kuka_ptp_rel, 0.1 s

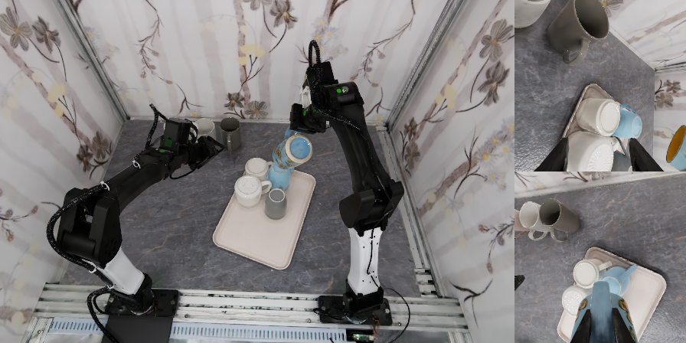R joints 16 121 140 -79 -12 19, 458 -127 287, 40 34 -85, 9 -94 -33, 18. L joints -15 96 69 -14 21 -48, 434 124 185, 58 -53 -62, 12 -70 70, 54. Camera -142 -36 921, 56 2 -83, 4 -100 0

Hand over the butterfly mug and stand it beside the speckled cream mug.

R: PTP_REL {A1 0.55, A2 -1.68, A3 -2.18, A4 4.45, A5 -1.59, A6 -4.83}
R: GRIP(0.0)
L: PTP_REL {A1 -0.10, A2 -1.67, A3 -0.78, A4 -0.24, A5 2.18, A6 -2.81}
L: GRIP(54.4)
